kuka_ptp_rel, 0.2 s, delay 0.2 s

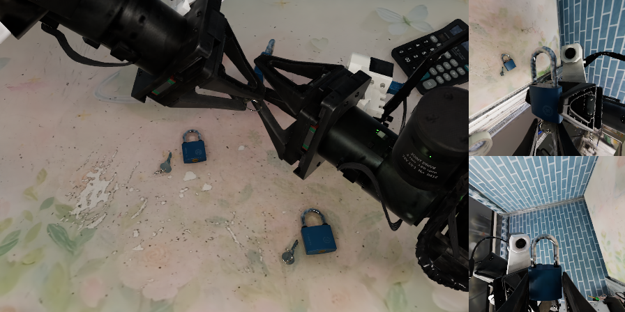R joints 51 54 35 23 2 101, 230 -32 330, 66 75 6, -11 17 -98, 37. L joints -42 90 105 -69 35 -45, 205 -11 341, -3 -74 -67, -14 -66 74, 21. Camera -117 -12 716, 56 2 -83, 2 -100 -1

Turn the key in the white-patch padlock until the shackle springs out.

R: PTP_REL {A1 -0.27, A2 0.31, A3 -1.22, A4 2.64, A5 -0.50, A6 0.84}
R: GRIP(0.0)
L: PTP_REL {A1 0.24, A2 -1.32, A3 -2.45, A4 1.99, A5 0.97, A6 -0.73}
L: GRIP(10.7)
